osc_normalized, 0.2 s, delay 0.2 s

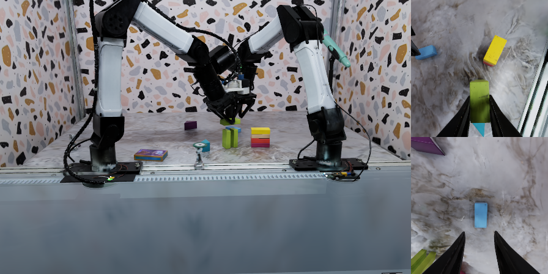R 377 -102 66, 16 17 -97, 65 -76 -2, 48. L 194 -52 96, 19 -45 -87, -92 -40 1, 29. Camera -866 68 347, 96 -4 -28, -4 -100 0

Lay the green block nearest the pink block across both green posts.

[-0.001, -0.001, -0.004, 0.000, 0.000, 0.000, -0.04, 0.000, 0.000, 0.000, 0.000, 0.000, 0.000, 1.00]
